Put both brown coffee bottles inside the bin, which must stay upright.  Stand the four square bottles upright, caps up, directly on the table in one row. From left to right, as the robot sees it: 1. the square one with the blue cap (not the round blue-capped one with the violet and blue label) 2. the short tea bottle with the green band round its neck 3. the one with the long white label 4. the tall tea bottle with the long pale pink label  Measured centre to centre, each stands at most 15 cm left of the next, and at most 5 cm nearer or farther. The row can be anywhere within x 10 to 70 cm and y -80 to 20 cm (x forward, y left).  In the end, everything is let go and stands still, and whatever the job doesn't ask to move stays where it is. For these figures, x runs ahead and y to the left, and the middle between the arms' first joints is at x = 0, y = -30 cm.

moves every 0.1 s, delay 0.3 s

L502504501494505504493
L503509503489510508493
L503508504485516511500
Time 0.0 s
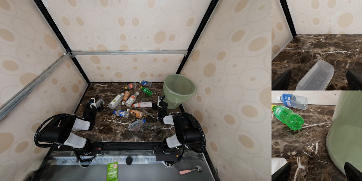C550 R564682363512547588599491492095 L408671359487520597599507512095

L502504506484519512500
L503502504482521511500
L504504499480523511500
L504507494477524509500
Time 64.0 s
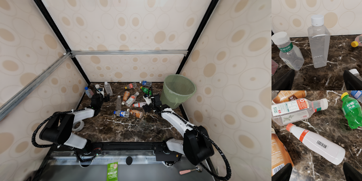C550 R529670349470577557582491556091 L425663378501535594600506497085

R469501472486477494500 L492470470489505495500
R479504475488483495500 L497481477490505496500
R482505475488484495500 L500497486491503498500
R484506475488485495500 L502507493492502499500
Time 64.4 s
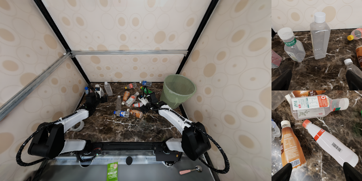C550 R520669344464583542568492573091 L422655370507545589600502492094

R483504476489484496500 L502506498495501500500
R484503477490486496500
R488503478491488497500 L501498502
R489504480491489497500 L501498502
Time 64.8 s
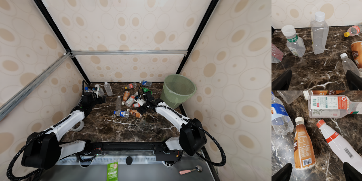C550 R515669341463587533559494581091 L422655366509550586599500490094

R491504482491491497500 L501498502
R492504483492491497500 L501497502
R494504484492493497500 L501496502
R497503488494496498500 L501496502
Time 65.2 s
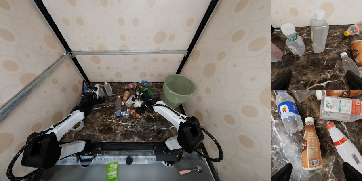C550 R511669337462589525549496587091 L422656366509551585599500490094

R499502493496499499500 L501498501
R500502494497499500500
R500503493497499500500
R500502493497499500500
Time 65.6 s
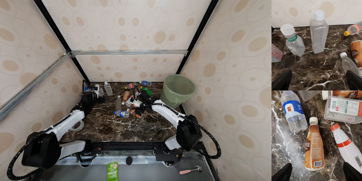C550 R509668336463590523546497589090 L422655367509551585599500489094

R500503493496499500500
R500503493496499499500
R500503493496499499500
R500503493496499500500
R500502493497499500500
R500502495
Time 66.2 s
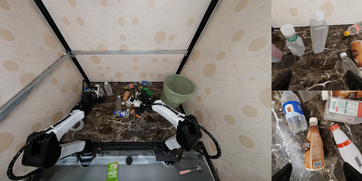C550 R509668336463590523546497589090 L422655367509551585599500489094

R500502496
R500501498
hold
hold
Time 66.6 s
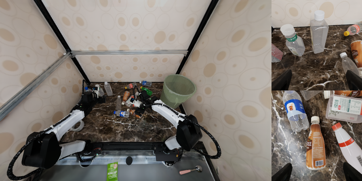C550 R509669335462590521546499589090 L422655367509551585599500489094

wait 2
R496515504500500498500
R492529508501500496500
R491535510502500496500
R494539508501501496500
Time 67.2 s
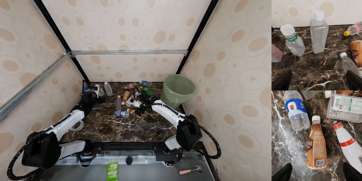C550 R509669335462591520545500589090 L422655367509551585599500489094

R496534508502501498500
R497526508503502500500
R499524506502502500500
R499520505
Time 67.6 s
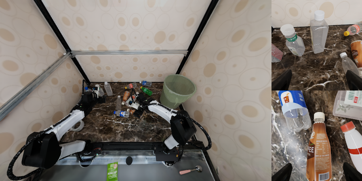C550 R506680335465592516543501590090 L422655367509551585599500489094

R500518505
R500517504
R501511504
R501510504
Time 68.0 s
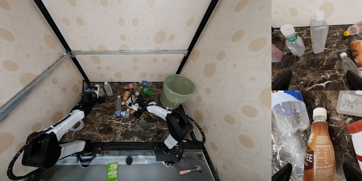C550 R506688335465593516543501590090 L422655367509551585599500489094

R501510504501502499500
R502512503
R503512502
R503506503
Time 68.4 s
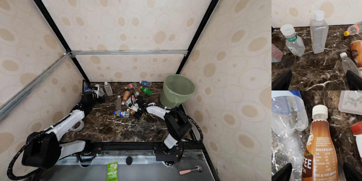C550 R506690335465592516543500590090 L422655367509551585599500489094

R502501504
R502500504
R502501504
R502501504
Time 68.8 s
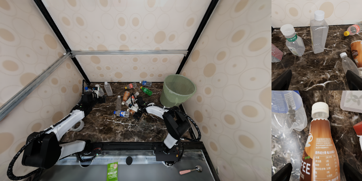C550 R506692335465592516543501590090 L422655367509551585599500489094

R502501504
R502500504
R502500504
R502500504
R502501503
R501500503
R501500503
R500499502
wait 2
